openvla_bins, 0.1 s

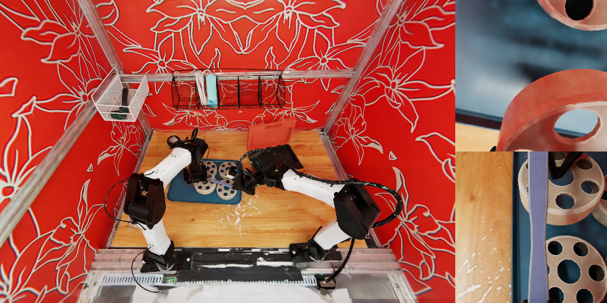R 32 156 818, -74 36 57, 12 -77 63, 12. L -139 149 873, 3 63 77, 98 -16 9, 41. Camera 865, -2 -64 -77

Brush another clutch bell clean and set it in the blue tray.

128 128 128 128 128 128 0 128 128 128 128 127 126 57
